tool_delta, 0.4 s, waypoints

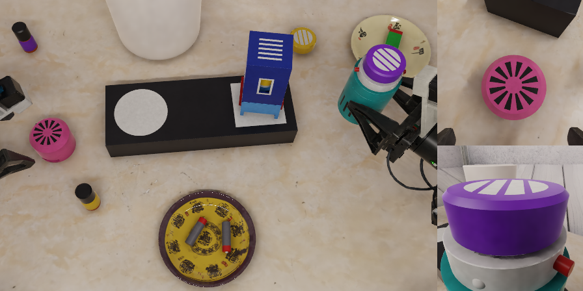R 231 576 347, -72 1 69, 69 2 72, 66. L -312 673 317, 51 80 31, 49 2 -87, 90. Camera 745, 2 91 42, 100 -2 0

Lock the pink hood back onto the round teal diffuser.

R500500500500500500459 L508501499496506499501
